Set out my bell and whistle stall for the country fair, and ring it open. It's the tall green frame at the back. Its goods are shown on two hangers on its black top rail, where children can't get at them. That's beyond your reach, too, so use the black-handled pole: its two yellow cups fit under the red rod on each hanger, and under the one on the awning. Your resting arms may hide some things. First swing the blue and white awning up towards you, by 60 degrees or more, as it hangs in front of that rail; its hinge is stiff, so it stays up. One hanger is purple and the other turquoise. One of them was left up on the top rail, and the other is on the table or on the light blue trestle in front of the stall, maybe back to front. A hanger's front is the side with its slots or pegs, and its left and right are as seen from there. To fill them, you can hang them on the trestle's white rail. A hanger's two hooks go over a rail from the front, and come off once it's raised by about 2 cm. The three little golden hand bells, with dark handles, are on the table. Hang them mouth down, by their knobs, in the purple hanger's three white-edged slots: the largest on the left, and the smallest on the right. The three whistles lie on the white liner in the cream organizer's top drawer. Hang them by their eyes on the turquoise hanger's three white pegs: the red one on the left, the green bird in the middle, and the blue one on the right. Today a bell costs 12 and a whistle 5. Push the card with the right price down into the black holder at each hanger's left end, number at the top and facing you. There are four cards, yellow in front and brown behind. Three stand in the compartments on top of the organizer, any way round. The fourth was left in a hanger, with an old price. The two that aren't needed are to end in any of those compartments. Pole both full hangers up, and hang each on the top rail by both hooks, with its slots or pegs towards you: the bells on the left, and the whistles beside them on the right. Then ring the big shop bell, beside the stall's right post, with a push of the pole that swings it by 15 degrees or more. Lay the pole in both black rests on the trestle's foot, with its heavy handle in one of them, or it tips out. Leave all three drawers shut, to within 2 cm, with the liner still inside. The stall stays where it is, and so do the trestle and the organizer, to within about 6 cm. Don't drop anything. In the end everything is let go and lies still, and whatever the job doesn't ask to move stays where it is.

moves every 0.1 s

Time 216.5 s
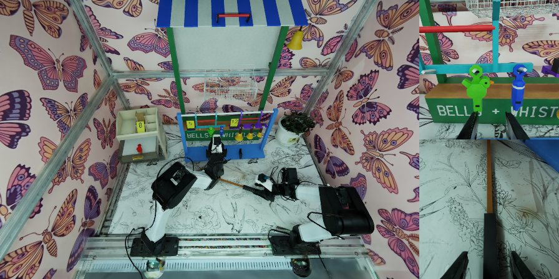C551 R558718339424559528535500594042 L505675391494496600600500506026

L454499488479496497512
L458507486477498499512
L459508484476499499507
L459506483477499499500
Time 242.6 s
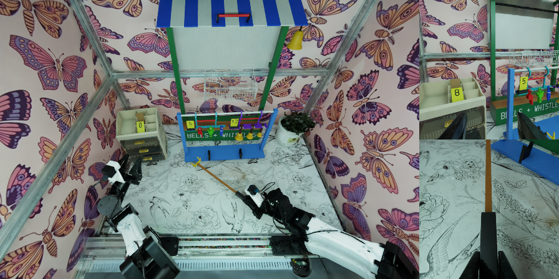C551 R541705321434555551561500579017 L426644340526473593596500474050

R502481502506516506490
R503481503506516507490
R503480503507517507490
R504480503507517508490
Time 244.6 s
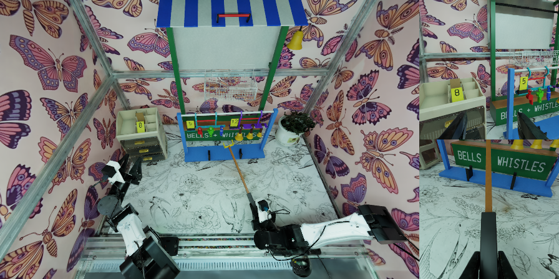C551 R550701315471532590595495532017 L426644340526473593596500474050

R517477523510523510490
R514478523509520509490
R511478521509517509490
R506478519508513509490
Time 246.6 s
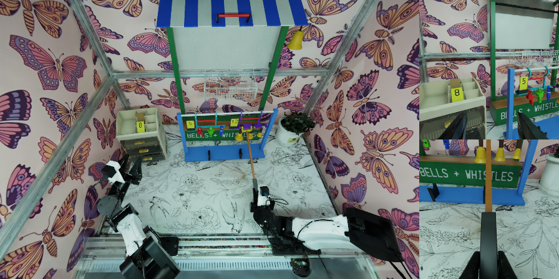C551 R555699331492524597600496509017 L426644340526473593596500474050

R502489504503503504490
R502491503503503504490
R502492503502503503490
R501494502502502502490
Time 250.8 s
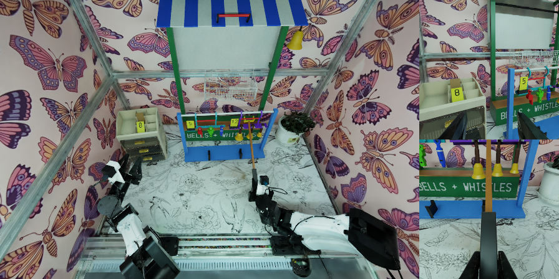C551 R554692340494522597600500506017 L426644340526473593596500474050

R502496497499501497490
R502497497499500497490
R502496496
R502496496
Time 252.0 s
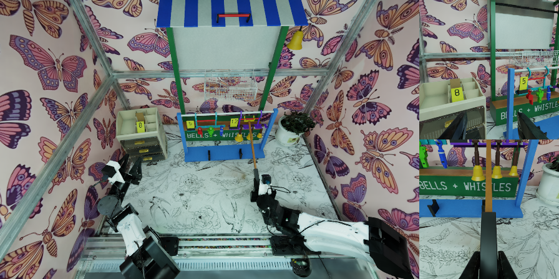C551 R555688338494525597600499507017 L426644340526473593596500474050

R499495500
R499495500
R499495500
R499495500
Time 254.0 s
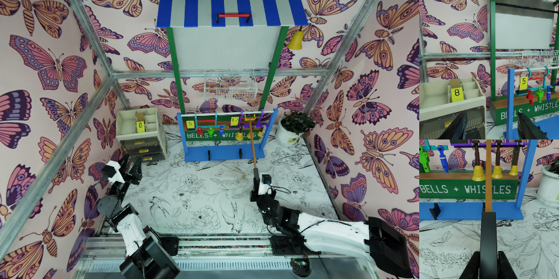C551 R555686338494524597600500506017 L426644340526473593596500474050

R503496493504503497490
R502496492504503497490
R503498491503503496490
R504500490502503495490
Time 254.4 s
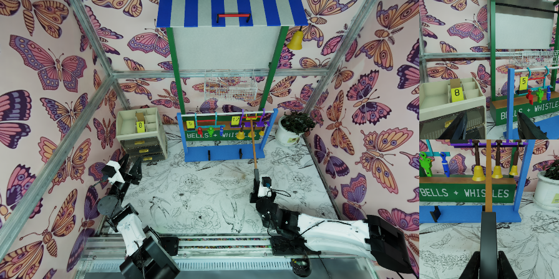C551 R554684336496519598600498504017 L426644340526473593596500474050

R505500489501503496490
R506499488500502496490
R506497488500502497490
R506495488
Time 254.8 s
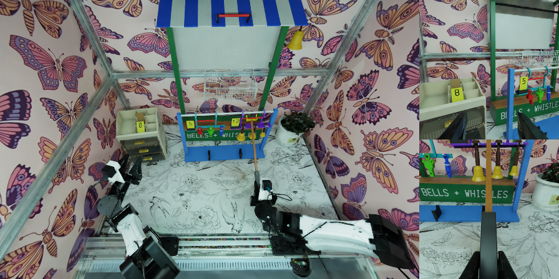C551 R554683332496518598600497504017 L426644340526473593596500474050

R505495489499502497490
R505496489499501495490
R502490488500499495490
R500484487500498495490
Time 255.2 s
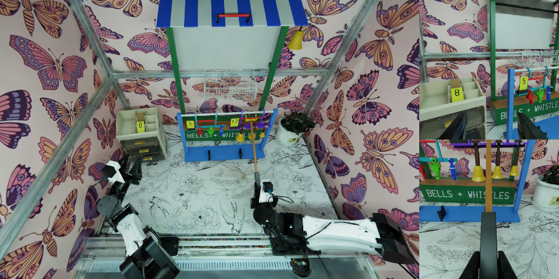C551 R553679329494518598600498507017 L426644340526473593596500474050

R494474486501496497490
R489468485502496497490
R484467486503496497490
R481468487503497496490
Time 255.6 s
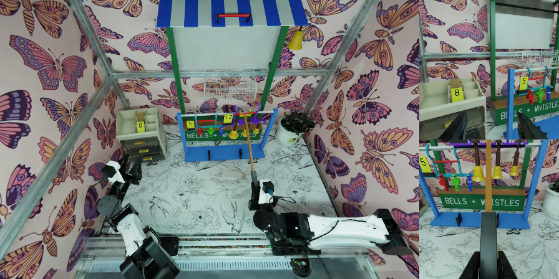C551 R547669324486516598599502513017 L426644340526473593596500474050

R477469489503498495490
R472469491503499495490
R467470493504500495490
R465469496504501496490
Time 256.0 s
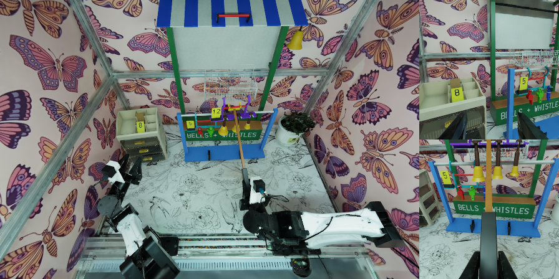C551 R534656321483513598598502517017 L426644340526473593596500474050

R462469500505502497490
R459468504505503497490
R457468509505504497490
R456468513505505497490
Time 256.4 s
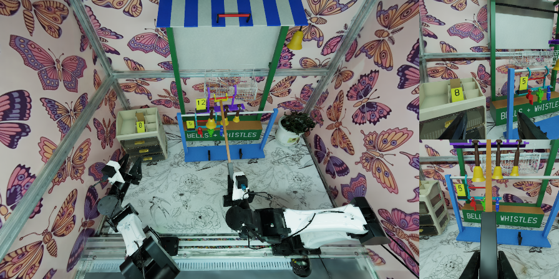C551 R521648322483510598599501517017 L426644340526473593596500474050

R457470520505505497490
R460471525505506497490
R462473532504506497490
R462473537504505497490
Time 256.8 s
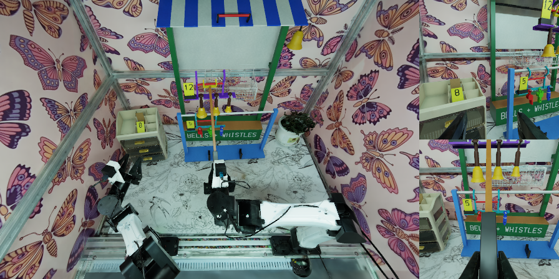C551 R506639329490505599599501510017 L426644340526473593596500474050

R465476543504504497490
R466479546504503496490
R469481549504501495490
R471482550503499495490
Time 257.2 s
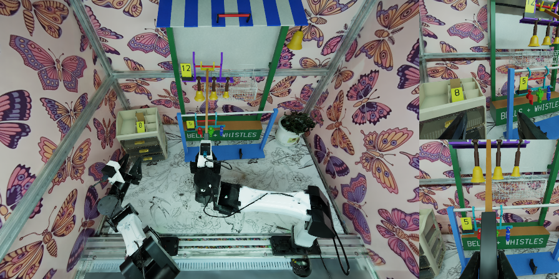C551 R497631344501501600600502499017 L426644340526473593596500474050

R476483551503497496490
R478484551503497496490
R481488549503496495490
R482491546502495495490
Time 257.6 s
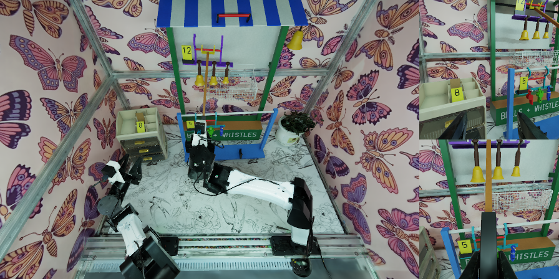C551 R494624362507497600600503493017 L426644340526473593596500474050

R483494543501494494490
R485494541501494494490
R485497538501493494490
R485501535500493493490
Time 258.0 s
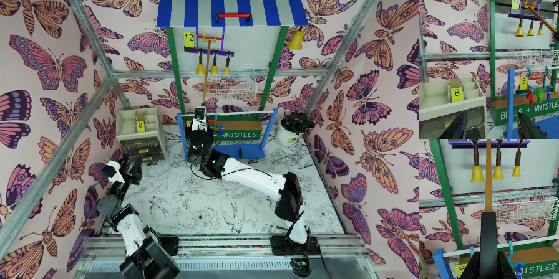C551 R493620374509494599599505491017 L426644340526473593596500474050

R485505531499493493490
R484506528498493493490
R485507525498493493490
R487507524499493494490
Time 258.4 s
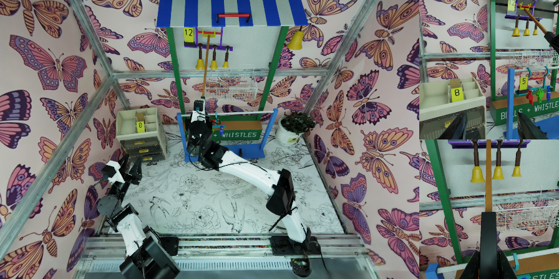C551 R493619382509494599599504491017 L426644340526473593596500474050

R488509517499493494490
R488509511499493495490
R487507506498493495490
R487506503498493495490
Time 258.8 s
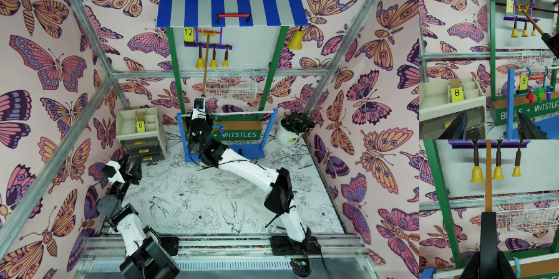C551 R493619386509494599600503491017 L426644340526473593596500474050

R487507503499493496490
R487508503499494496490
R489507503499494496490
R491507503499496497490
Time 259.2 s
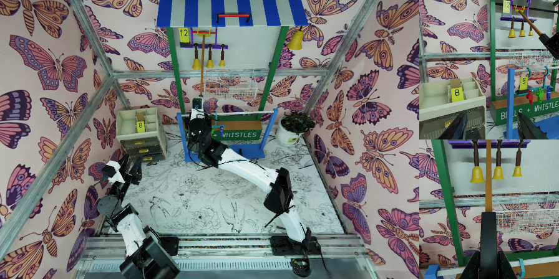C551 R490620386505494600600501496017 L426644340526473593596500474050

R495505502499497498490
R499502501
hold
R503498500
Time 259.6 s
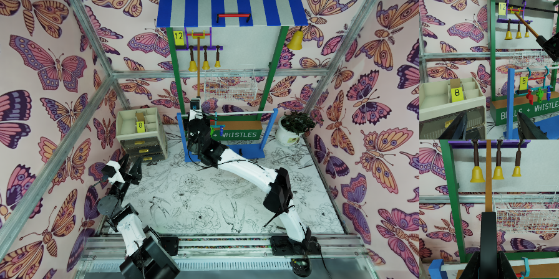C551 R489621387502495600600499498017 L426644340526473593596500474050

R503498500
R503498500
R503498500
R502498500
R502498500
R502498499
R502498499
R502498499
R501498499
hold
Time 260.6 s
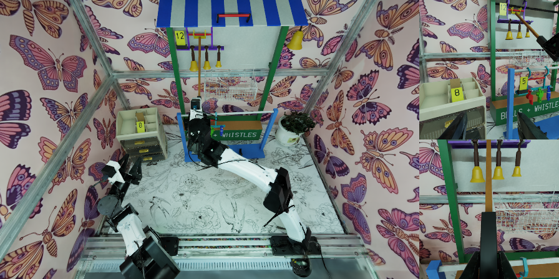C551 R489621387503495600600499497017 L426644340526473593596500474050

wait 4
R500496499
R500494499
R500494499
R500494499
R500496500
R500498500
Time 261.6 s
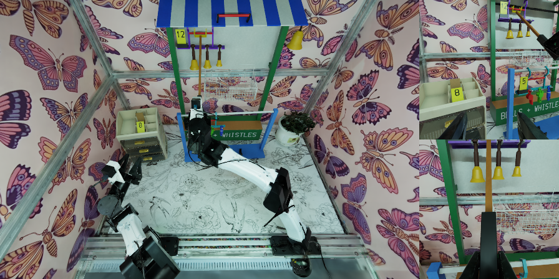C551 R490620387503495600600500497017 L426644340526473593596500474050

hold
hold
hold
hold
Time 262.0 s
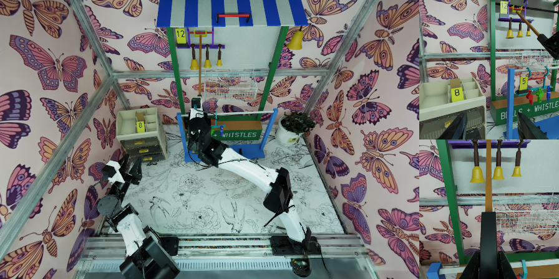C551 R490620387503495600600500497017 L426644340526473593596500474050

hold
R500500505500498500490
R500499510501497499490
R501499514501496499490
R502499515501496499490
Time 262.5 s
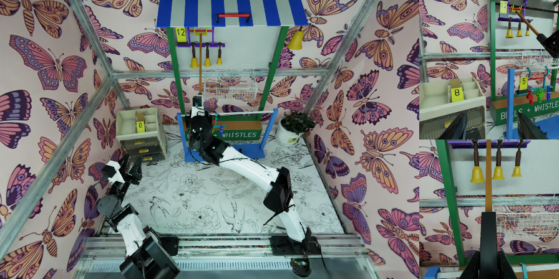C551 R491619389502494600600500498017 L426644340526473593596500474050

R501501513501496499490
R498503509500496499490
R497504507500497499490
R499503509500497498490
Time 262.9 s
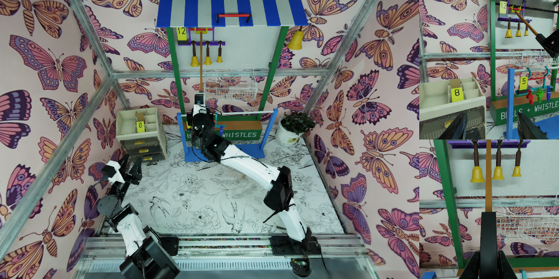C551 R492619391500494600600500500017 L426644340526473593596500474050

R502503511
R503502512
R503502511
R502501510
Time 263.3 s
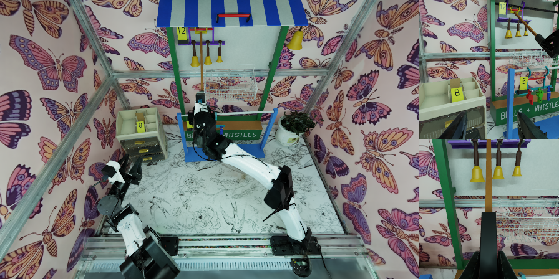C551 R493619393499494600600499501017 L426644340526473593596500474050

R500502506
R496502502
R495503501
R495504501
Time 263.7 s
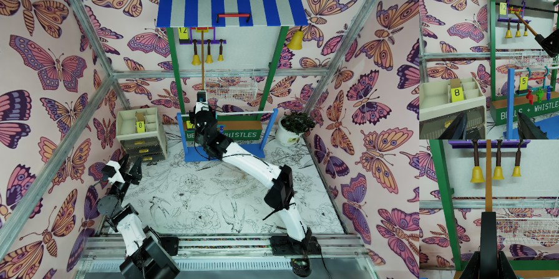C551 R493619394499494600600499501017 L426644340526473593596500474050

R496503501
R496503501
R497503501
hold
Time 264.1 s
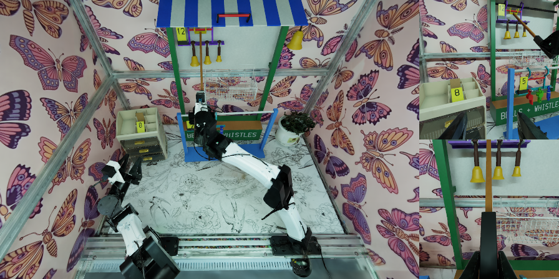C551 R492620394498495600600498502017 L426644340526473593596500474050

hold
R501497499
R501497499
R501498499
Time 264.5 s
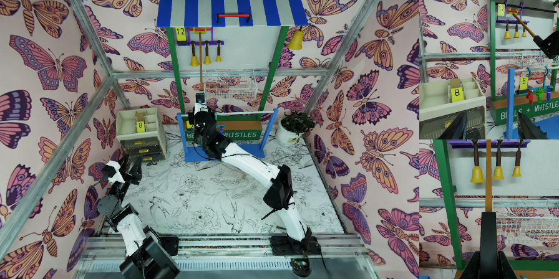C551 R492620394498494600600498502017 L426644340526473593596500474050

R501498500
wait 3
R500503495499500501490
R498506491498500501490
R498510489496501501490
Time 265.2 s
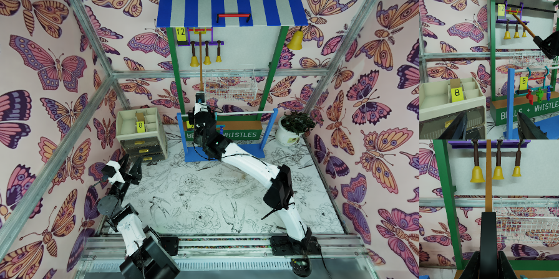C551 R492621394498495600600498502017 L426644340526473593596500474050

R498511487495501501490
R498507487496500501490
R500505489495500500490
R503503491495500500490
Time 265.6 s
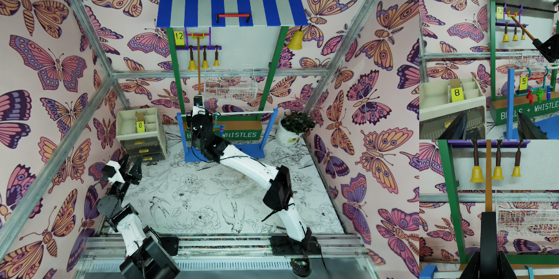C551 R490623392497497600600499503017 L426644340526473593596500474050

R505501491494501500490
R506499490494501500490
R506497488494501500490
R506499486494501500490
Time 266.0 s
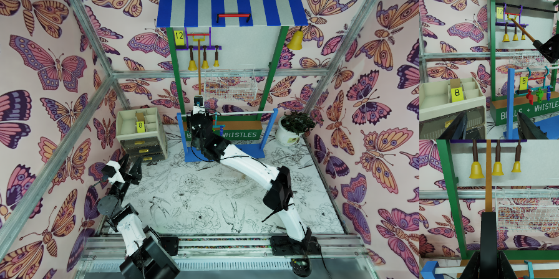C551 R490624392497500600600500503017 L426644340526473593596500474050

R505499485494501499490
R506496485495501500490
R507494487496501500490
R508493490
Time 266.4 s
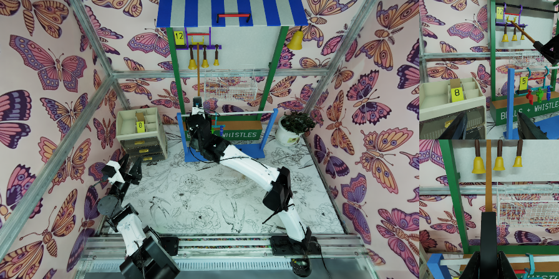C551 R489625389497504600600501503017 L426644340526473593596500474050

R509494491
R509494492
R509494492
R509494492
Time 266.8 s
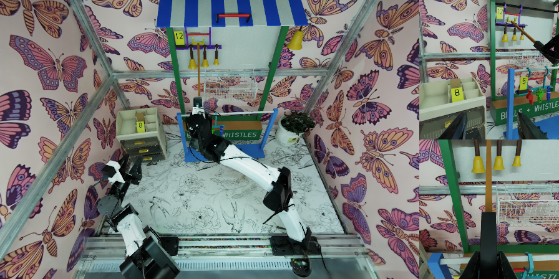C551 R490625389497505600600501503017 L426644340526473593596500474050

R508495493
R505497495
R502501498
R499505500
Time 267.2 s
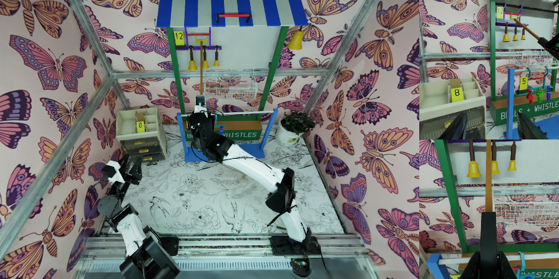C551 R492622387498505600600501502017 L426644340526473593596500474050

R498506501
R498505501
R498505501
R498504501
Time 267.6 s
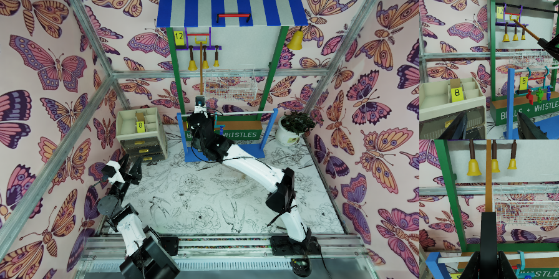C551 R492623387498506600600500502017 L426644340526473593596500474050

R498503501
hold
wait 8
R498500496501501500490
R498500491501503499490
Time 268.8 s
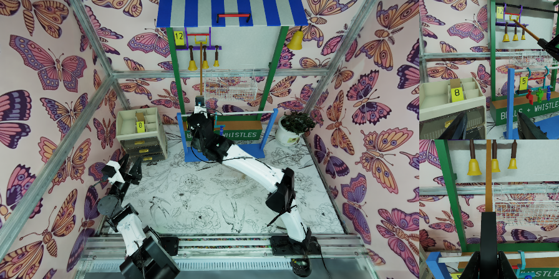C551 R491623387498506600600501501017 L426644340526473593596500474050

R496500487501504500490
R496499485501504500490
R499498487501504500490
R502497490500504500490
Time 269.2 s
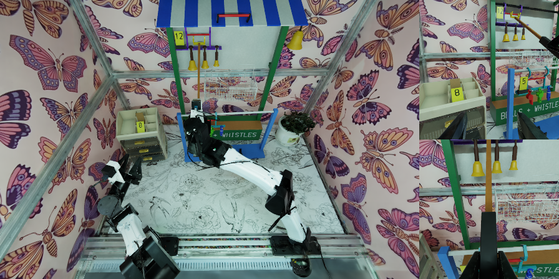C551 R489622382500504600600502500017 L426644340526473593596500474050

R504498493500503499490
R504497493
R504496493
R505493491
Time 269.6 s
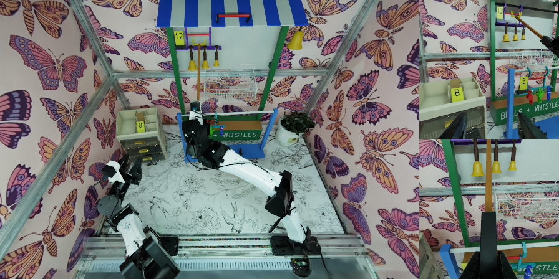C551 R488622380501504600600502499017 L426644340526473593596500474050

R505492491
R506492493
R507493495
R508493497
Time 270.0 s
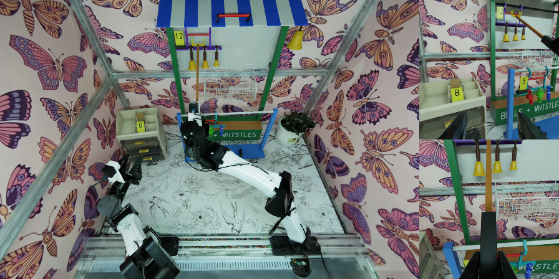C551 R487622378501504600600502499017 L426644340526473593596500474050

R509493497
R508492497
R508493497
R508493497
R506493498
